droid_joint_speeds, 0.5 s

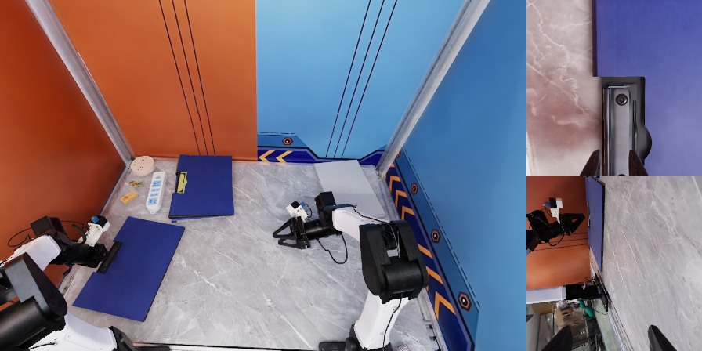R joints 7 108 61 -38 -70 7, 306 -109 104, -7 94 -35, 2 -35 -94, 55. L joints 39 97 56 -35 16 50, 291 478 41, 37 -6 -93, -22 -98 -2, 21. Camera -56 -40 835, 65 -2 -76, -2 -100 1

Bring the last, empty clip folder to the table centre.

[0.00, 0.00, 0.00, 0.00, 0.00, 0.00, 0.41, 0.00, 0.05, -0.07, 0.13, -0.01, -0.01, 0.77]
